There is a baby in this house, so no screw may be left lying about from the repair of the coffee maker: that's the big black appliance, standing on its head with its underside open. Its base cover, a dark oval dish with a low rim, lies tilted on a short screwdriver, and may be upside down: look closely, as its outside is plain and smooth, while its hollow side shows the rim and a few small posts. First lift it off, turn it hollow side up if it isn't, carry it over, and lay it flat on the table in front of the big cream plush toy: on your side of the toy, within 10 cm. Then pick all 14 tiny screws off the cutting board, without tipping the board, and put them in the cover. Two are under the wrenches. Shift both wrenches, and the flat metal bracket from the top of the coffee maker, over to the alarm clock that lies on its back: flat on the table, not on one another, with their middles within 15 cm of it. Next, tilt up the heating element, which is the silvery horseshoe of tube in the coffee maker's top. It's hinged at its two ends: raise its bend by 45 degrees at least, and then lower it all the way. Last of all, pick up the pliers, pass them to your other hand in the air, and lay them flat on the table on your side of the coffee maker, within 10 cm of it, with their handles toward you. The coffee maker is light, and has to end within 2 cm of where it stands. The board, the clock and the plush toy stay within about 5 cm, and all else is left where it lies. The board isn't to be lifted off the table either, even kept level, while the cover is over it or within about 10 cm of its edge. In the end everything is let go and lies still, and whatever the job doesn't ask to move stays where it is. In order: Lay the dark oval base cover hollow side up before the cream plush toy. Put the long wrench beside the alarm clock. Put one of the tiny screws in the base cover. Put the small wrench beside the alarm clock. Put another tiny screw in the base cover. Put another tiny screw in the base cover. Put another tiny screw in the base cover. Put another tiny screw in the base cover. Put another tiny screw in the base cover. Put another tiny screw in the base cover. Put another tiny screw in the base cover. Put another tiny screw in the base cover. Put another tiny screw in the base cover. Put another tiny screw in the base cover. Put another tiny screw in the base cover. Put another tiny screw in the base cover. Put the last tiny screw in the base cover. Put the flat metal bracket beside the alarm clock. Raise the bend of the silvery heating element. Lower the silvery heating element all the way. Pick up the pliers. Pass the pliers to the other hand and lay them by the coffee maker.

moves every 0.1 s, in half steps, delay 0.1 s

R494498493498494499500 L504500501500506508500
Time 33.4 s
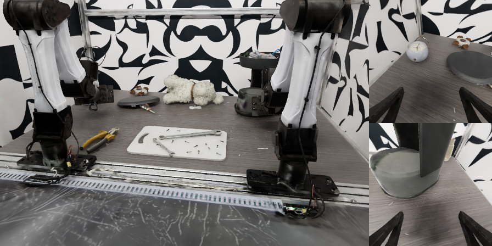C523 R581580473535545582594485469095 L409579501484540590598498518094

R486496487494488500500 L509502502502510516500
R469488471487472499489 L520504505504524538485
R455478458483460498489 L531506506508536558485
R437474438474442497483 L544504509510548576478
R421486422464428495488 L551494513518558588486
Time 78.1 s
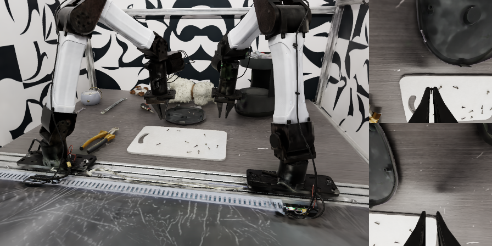C523 R536587467496599511599505487018 L479588470508599506599493488004

R500480351492524500500 L592476661518496483497
R457484352487528499500 L591478641517494485497
R430490351482530497500 L578482624513494488497
R435506375482530497500 L540502578507494494497
R454520394484532494500 L515520548
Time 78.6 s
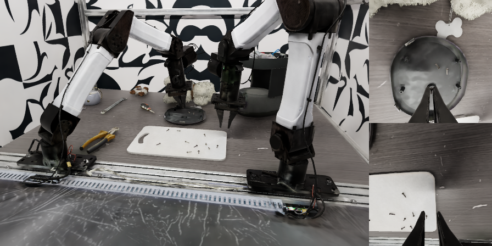C523 R530585439497600505597504478020 L498589500518597519598484489004

R484526434490528494500 L495522520
R498524463495522497500 L496514516
R504514484500514500500 L502500516
R502508493502508499500 L504494515503498495497
R501502496 L502494514
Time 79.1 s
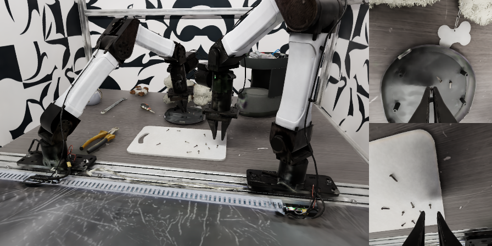C523 R526589429499600499594500466020 L498594503516597517598485490004

R502500493 L501494512
R504500493 L501490512
R504500491 L502486514503498495497
R504500493 L502486514505498495497
R503498495 L501486512505498496497
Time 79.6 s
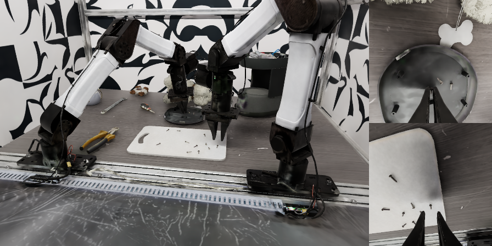C523 R526590429499600499594500465020 L498595503517597517598485490004

R504496499 L503486510
R502496501 L502488506
R502496501 L501488504
L501488504
L501488504
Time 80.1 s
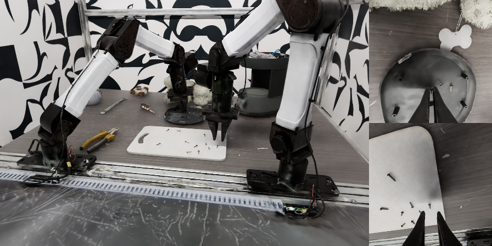C523 R526589428500600500594500465020 L498595504517597518598484491004

L501488504
L501488504
L501488504
L501490502
L501490502
L501490502
L502490501
L502492501
L502494499
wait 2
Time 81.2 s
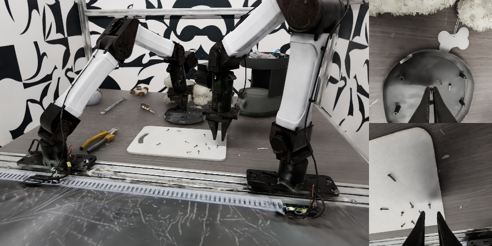C523 R526589428500600500594500465020 L498594504518597519598484491004

hold
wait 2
R498512499500494500496
R495524495498486501500
R491532496500484500500
R487536499501482502500
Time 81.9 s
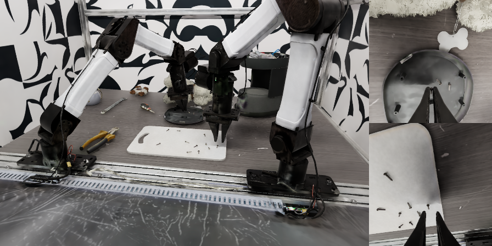C523 R526591427500600500594500467016 L498594504518597519598484491004

R486536504501486502500
R491534507501490502500
R491524507501494502500
R491516507
R491512507
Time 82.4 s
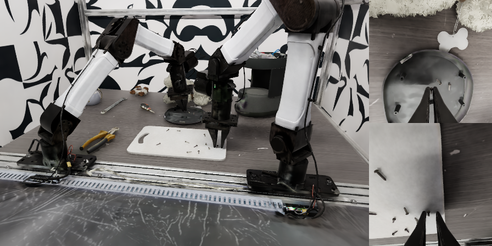C523 R526595427500600500596500472016 L498594504518597519598484491004

R493510504
R495512504
R495510504
R494508502498496501483 L500502500498500501514
R496506501498496501483 L500502500498500501513
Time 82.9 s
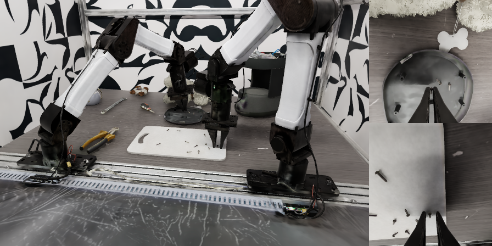C523 R525595427500600500596500472010 L498594504518597519598484491005

R494502502499498502495 L500500500498500501511
R494502502 L499506496
R494502502 L496508495
R494502502 L496508495
R493488504 L495494491
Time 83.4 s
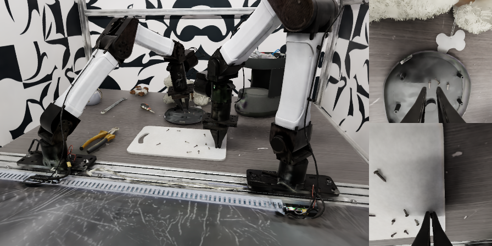C523 R526595427501600500596499473004 L499593505518596519598484491016

R493472506 L496480485
R491444529502494501497 L473458464498504501500
R493416550504488501497 L451438443499510502500
R499428594511470501497 L409444419499518504500
R509454624514456498497 L388460408499528504500
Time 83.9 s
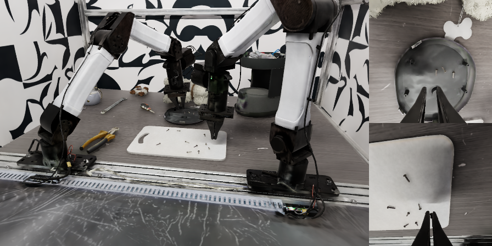C523 R522588434497600503598503478004 L493588498516597517598486489016

R507486645515444494497 L372490396498536507500
R491494658519436493497 L370506397496540507500
R466488669524436496497 L401510380496548509506
R450480673527438499497 L433506361496556509506
R437478673527442501497 L485502347495562512506
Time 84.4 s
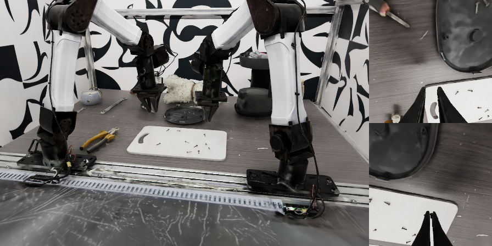C523 R518586463496599510599503510004 L467585474511599509595492471020

R434480667525446499497 L525504333493566512500
R443490646518454499497 L551508332492562515500
R453498623514462498497 L551514337491556519500
R477518575505474496497 L536526366491542519500
R495532543501486498497 L524536392493530519500
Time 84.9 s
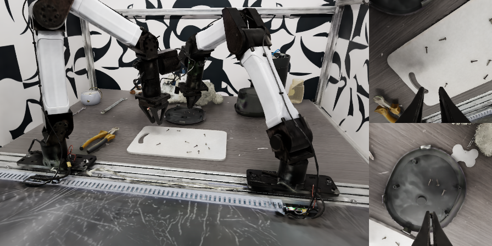C523 R504586495490597524592500539004 L477583442509600503574495432024

R508532514498494499497 L505546436494512516500
R509524510 L492552469495502514500
R507510511 L485542490497496511500
R505508511 L484532496498496509500
R507508509 L489524497500498506500
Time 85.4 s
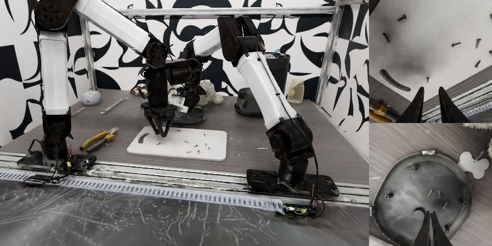C523 R503592497491597522590498544004 L480587432504600499566497425024

R506506507 L487522497500498506500
R508506506 L487522497500498506500
R508504506 L485522498498498507500
R508504506 L487518497498498507500
R508504506 L493512498
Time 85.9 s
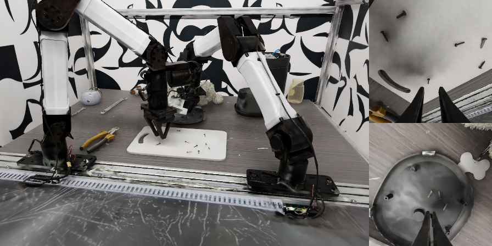C523 R503592498490597523590499544004 L479589431502600499566498425024

R505504505 L498504499
R503504503
hold
hold
hold
